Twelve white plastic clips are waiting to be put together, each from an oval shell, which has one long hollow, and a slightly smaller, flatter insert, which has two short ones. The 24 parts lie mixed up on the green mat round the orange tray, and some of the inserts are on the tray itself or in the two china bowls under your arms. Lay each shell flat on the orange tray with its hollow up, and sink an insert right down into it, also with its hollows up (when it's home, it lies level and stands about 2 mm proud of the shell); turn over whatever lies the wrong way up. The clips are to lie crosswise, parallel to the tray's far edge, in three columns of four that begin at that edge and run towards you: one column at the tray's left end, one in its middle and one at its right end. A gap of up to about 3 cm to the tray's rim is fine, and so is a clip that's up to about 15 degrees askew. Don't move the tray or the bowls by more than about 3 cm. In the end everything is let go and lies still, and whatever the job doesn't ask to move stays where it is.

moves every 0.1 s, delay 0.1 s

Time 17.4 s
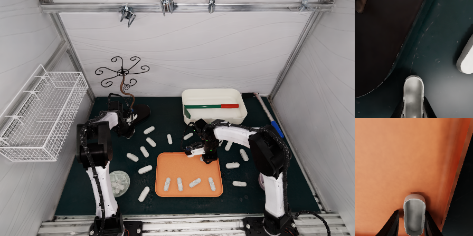C549 R541714363503600496501504600033 L438712404515593533591500457023

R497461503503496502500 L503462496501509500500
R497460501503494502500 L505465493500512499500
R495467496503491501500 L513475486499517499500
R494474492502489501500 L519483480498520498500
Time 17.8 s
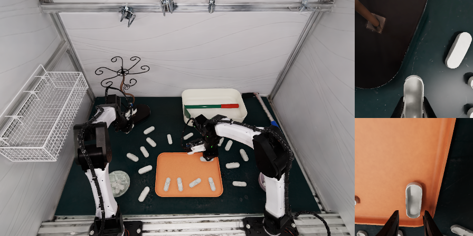C549 R541707364502600497498503600033 L438703405517593534587502450023

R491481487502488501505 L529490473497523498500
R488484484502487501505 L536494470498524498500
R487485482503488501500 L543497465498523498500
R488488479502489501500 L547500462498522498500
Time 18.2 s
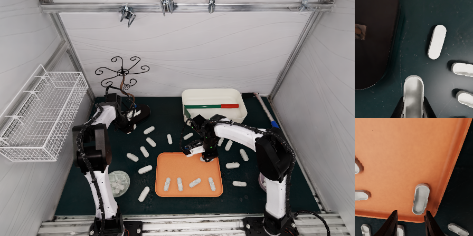C549 R537705359502600497487503599037 L445700399522593529575502434023

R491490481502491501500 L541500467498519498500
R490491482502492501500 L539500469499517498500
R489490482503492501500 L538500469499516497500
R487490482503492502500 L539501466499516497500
